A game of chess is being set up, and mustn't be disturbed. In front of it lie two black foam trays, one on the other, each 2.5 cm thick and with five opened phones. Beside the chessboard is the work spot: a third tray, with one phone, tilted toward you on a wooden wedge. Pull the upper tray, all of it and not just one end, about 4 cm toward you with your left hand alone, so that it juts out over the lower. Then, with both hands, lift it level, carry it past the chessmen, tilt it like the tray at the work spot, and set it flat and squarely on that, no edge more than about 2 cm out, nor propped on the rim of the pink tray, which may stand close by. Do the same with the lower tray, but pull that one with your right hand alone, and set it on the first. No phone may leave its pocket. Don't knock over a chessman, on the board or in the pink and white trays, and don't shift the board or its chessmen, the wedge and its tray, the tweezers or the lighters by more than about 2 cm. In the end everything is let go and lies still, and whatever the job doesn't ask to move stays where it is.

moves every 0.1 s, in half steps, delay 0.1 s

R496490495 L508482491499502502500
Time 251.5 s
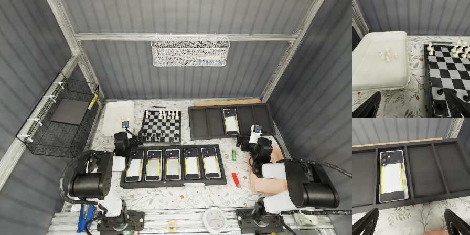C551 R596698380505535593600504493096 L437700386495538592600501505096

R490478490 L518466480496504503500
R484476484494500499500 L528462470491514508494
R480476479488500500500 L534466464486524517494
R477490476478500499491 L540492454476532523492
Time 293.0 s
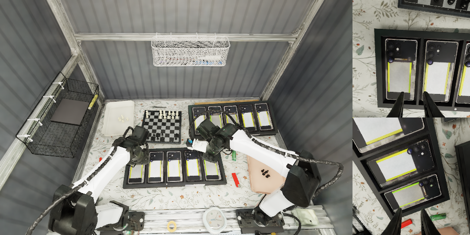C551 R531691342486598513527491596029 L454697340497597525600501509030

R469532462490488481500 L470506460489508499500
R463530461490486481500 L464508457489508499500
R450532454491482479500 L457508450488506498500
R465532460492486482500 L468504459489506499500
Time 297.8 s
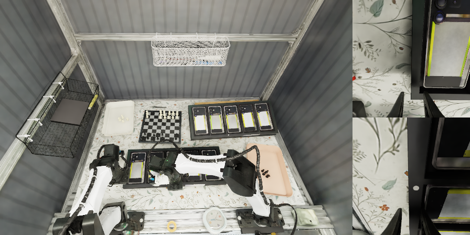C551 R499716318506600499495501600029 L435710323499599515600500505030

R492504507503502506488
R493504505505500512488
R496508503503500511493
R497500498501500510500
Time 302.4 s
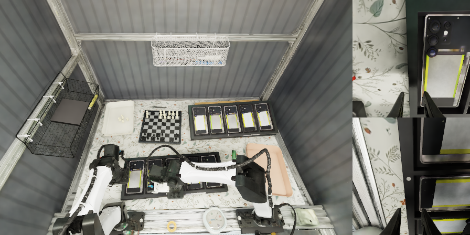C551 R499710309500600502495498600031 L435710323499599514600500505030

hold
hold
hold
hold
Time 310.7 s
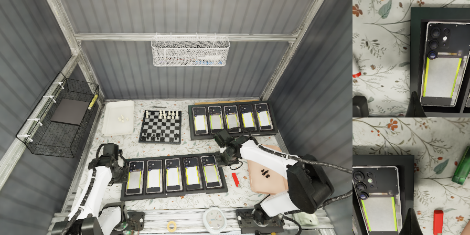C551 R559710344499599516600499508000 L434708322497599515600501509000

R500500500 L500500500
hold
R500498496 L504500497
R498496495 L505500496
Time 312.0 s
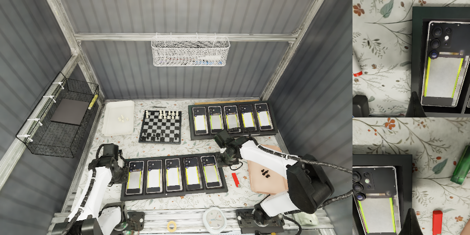C551 R560710344500599517600499508000 L434708322496599515600502509000

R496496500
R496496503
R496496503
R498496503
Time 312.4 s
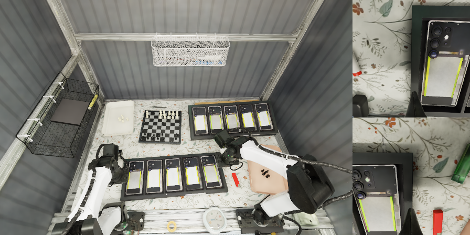C551 R559710344499599516600499508000 L434708322497599515600502509000

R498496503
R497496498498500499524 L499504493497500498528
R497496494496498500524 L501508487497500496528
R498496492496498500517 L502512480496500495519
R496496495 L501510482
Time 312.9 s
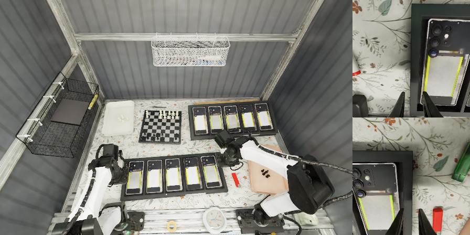C551 R559710343499599515600499509023 L434709321498599514600501510028

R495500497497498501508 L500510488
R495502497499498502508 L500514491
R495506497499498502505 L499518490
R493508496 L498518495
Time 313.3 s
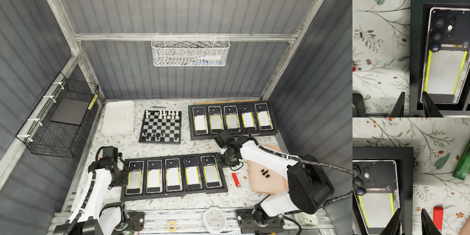C551 R559710342499599514600500509031 L435711318499599512600500509028

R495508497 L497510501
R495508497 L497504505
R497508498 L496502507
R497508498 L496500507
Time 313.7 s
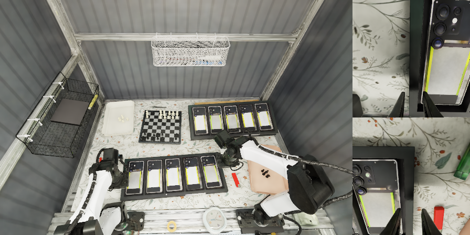C551 R559710342499599513600500509031 L435712318499599512600500509028

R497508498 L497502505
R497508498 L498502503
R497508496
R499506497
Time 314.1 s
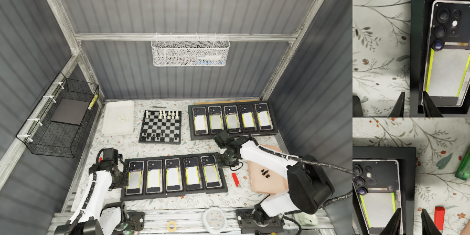C551 R559710342498599514600500510031 L434712318499599513600500509028

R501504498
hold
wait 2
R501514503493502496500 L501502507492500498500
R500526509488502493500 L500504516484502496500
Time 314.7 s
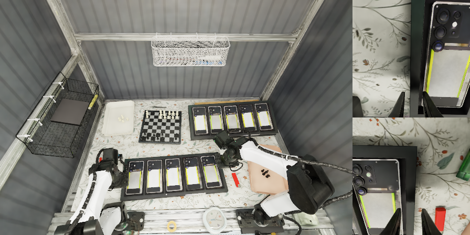C551 R559711342498599514600500510031 L434712319499599514600500509028

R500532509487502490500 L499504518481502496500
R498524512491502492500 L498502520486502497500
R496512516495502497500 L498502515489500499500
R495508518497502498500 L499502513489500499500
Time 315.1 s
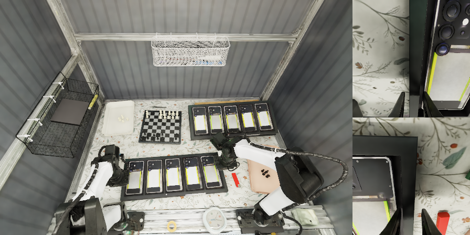C551 R559717341504600505599496510031 L434715319501600502600499509028

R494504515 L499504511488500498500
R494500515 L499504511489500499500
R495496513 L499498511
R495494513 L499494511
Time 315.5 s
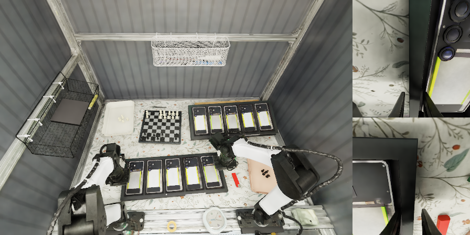C551 R559718341505600504599494510031 L434717320502600496600498509028

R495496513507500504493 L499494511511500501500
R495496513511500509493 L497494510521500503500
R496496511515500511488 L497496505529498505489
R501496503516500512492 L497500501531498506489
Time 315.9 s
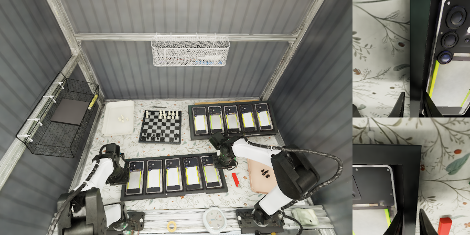C551 R558718342503600507599497510021 L434716321501600505600499509024

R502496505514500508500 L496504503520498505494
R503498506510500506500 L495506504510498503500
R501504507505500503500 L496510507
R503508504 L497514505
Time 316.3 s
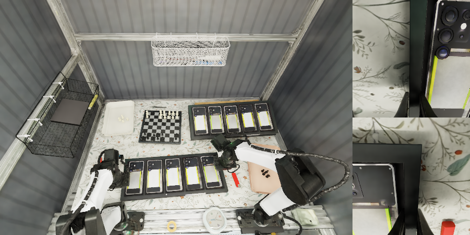C551 R558718342499599511600500510018 L434717320500599514600498509018

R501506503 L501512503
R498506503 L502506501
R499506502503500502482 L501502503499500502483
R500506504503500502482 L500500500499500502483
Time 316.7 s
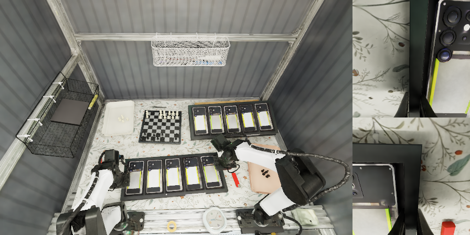C551 R558718342499599511600500509015 L435718320501599514600498509015

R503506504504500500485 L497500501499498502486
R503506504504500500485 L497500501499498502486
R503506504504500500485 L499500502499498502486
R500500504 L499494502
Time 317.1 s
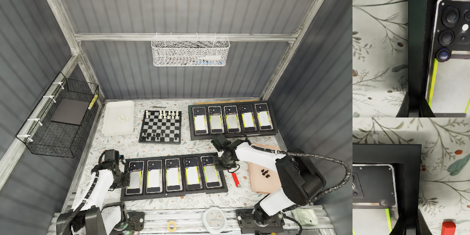C551 R558719342499599512600500509015 L435718320501599514600498509015

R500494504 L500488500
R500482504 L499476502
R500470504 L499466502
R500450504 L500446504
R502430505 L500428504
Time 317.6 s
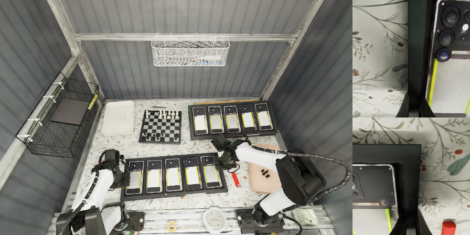C551 R558718341498599510600501509015 L434717320500599512600499509015

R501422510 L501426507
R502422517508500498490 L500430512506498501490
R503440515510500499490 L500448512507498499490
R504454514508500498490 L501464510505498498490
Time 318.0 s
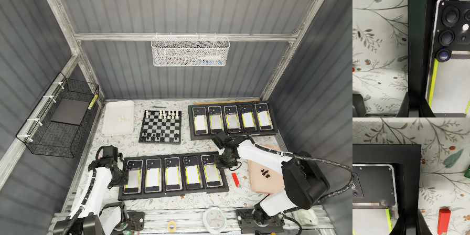C551 R558712341498600509600502509015 L434709319499599511600500509015

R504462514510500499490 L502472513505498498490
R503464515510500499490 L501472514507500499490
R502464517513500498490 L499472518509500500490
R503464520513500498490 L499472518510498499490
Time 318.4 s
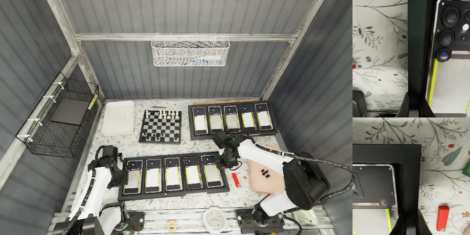C551 R558711340498600508600501509015 L434709318499600509600500509015

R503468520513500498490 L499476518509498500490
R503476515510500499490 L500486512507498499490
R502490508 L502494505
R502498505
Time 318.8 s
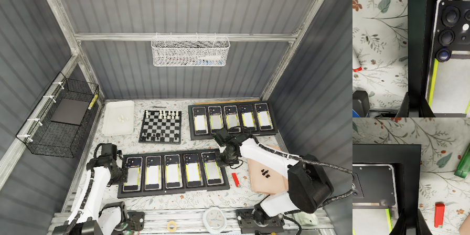C551 R558707342498599512600501509015 L434706321499599514600500508015

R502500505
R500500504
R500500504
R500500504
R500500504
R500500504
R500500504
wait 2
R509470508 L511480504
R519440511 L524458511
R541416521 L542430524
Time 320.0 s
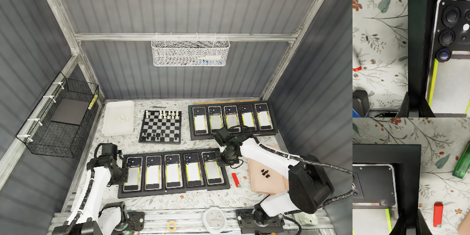C551 R559704344499599513600500510015 L436704321498599514600500509015

R554406526 L556416531500500500490
R565430527 L564436534
R566458526492498502490 L567462531492498502490
R557484521489498503490 L559482522491498504490
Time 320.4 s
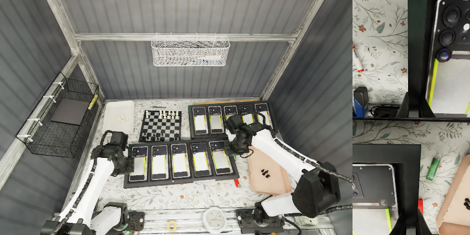C551 R570690351500598517600499509015 L446691330499598518600499509015

R554496526490496506490 L559492526491498504490
R554498539493496508490 L557492534495496504490
R548502545495496509490 L552492538497496505490
R547500552498496508490 L554494542499496506490
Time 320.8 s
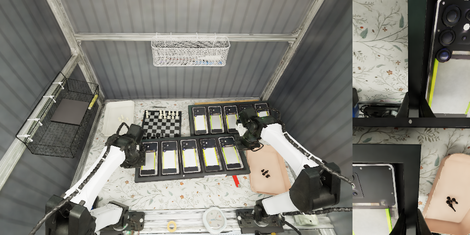C551 R581688356500599514600498508015 L458689335500599514600499508015

R549498555500496509490 L557492546500496504490
R548500553500496509490 L552492546502496505490
R548500553500496509490 L556492547502498505490
R550498553501496510490 L556492547502498505490
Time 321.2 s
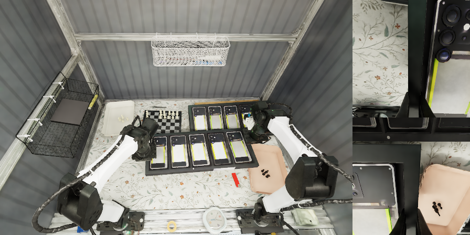C551 R592687363500599514600498508015 L468688342500599514600499508015

R548500553500496512490 L551492547502498505490
R548500554500496512490 L555492549502498505490
R548500557500496512490 L554490551502498505490
R543500554500496512490 L551490547501498507490
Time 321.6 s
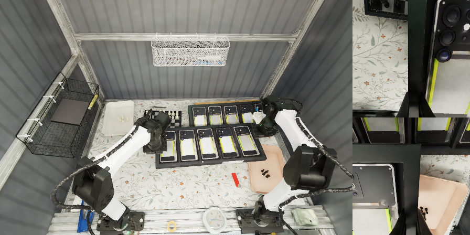C551 R603685371500599514600498508015 L479686350500599514600499508015

R543500558503496511490 L550490553505498507490
R544500561505496512490 L550490553508498507490
R537500557508496511490 L541492550508496507490
R535498564515496513490 L539492557517496507490
